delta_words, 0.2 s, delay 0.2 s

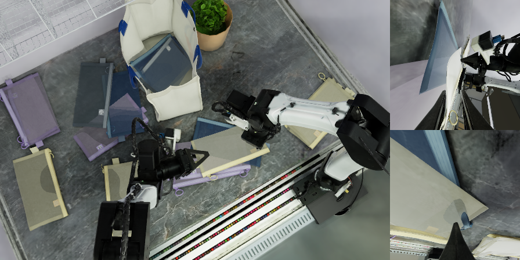R 190 988 239, 10 99 -6, 53 0 85, 0. L 22 969 172, 87 34 34, 31 -94 15, 28. Camera 1010, 0 97 26, 100 0 0

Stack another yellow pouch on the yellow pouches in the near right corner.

R right 6 down 9 near 5 tipnear 1 tipright 1 L right 6 up 9 away 1 tipaway 2 cw 1 tipright 4 close 14
